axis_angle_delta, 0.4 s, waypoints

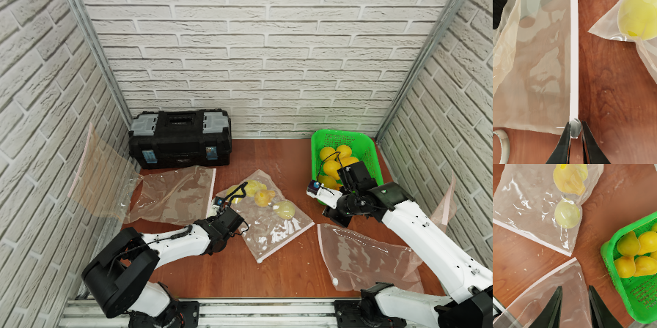R 257 -195 182, 37 21 -90, 82 -53 21, 31. L 266 200 51, 61 29 -74, -3 -92 -38, 12. Camera -127 67 883, 63 -1 -78, -1 -100 0

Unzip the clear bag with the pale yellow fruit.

right position: -3.3 4.8 0.0; rotation: -0.09 -0.27 0.96 22.9; gripper: 2.9
left position: 1.2 -1.0 0.6; rotation: -0.69 -0.70 0.20 5.2; gripper: 2.3
